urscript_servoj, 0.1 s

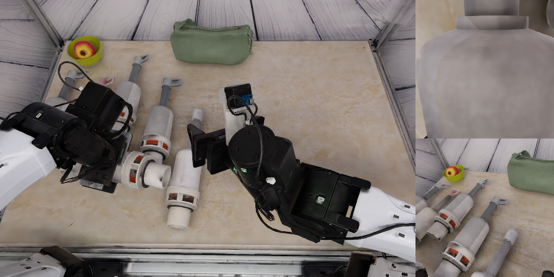R joints 61 72 53 -6 28 25, 261 -1 263, 81 46 -37, 41 -89 -21, 85. L joints -23 75 60 -65 -3 -101, 229 215 137, 18 -2 -98, 96 -22 18, 71. Camera 5 1 695, 47 2 -88, 1 -100 -1
servoj([1.0730, 1.2604, 0.9331, -0.1087, 0.4959, 0.4354]) # right
rq_move(2) # right
servoj([-0.4090, 1.3074, 1.0469, -1.1425, -0.0457, -1.7614]) # left
rq_move(42) # left

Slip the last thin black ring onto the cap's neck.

servoj([1.0752, 1.2529, 0.9313, -0.0957, 0.5029, 0.4324]) # right
rq_move(0) # right
servoj([-0.3070, 1.2828, 0.9110, -1.2185, -0.0597, -1.8694]) # left
rq_move(94) # left
